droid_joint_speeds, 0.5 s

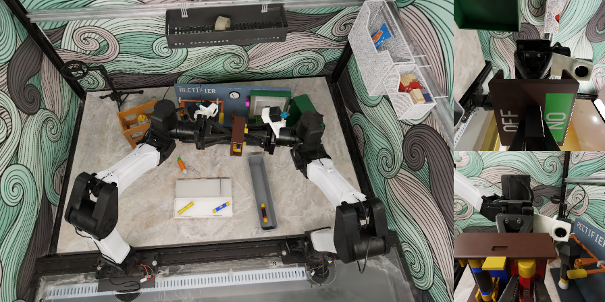R joints 7 79 45 31 -69 1, 316 -105 292, 24 97 -2, 97 -24 -6, 12. L joints -29 102 70 28 73 -89, 306 -47 294, -20 -98 -2, 5 -3 100, 13. Camera -103 -26 992, 46 -2 -89, -7 -100 -1

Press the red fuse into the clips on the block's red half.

[0.02, 0.00, 0.00, -0.02, 0.03, -0.01, 1.00, 0.00, 0.00, 0.00, 0.00, 0.00, 0.00, 1.00]
